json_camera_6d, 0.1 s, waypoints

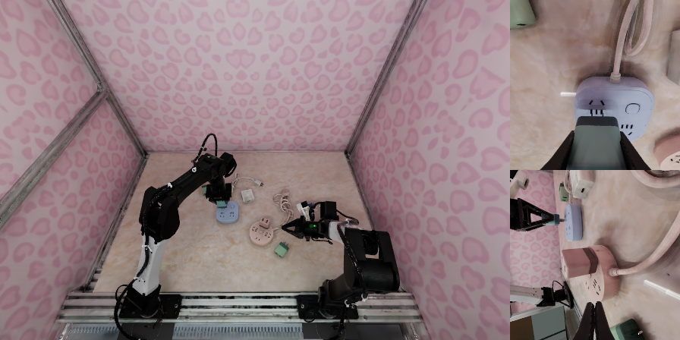R 122 233 875, -86 9 49, 45 59 68, 0. L -145 139 941, 2 66 75, 100 -5 2, 39. Camera 891, -1 -64 -77
{"right": {"position": [0.122, 0.233, 0.875], "rotation": [0.229, -0.805, 0.547, 0.448, 0.586, 0.675], "gripper": 0.000}, "left": {"position": [-0.145, 0.139, 0.941], "rotation": [-0.054, -0.746, 0.664, 0.998, -0.051, 0.024], "gripper": 0.039}}

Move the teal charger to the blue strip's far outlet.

{"right": {"position": [0.122, 0.234, 0.875], "rotation": [0.220, -0.809, 0.546, 0.448, 0.581, 0.680], "gripper": 0.000}, "left": {"position": [-0.144, 0.155, 0.956], "rotation": [-0.055, -0.723, 0.689, 0.998, -0.036, 0.042], "gripper": 0.000}}
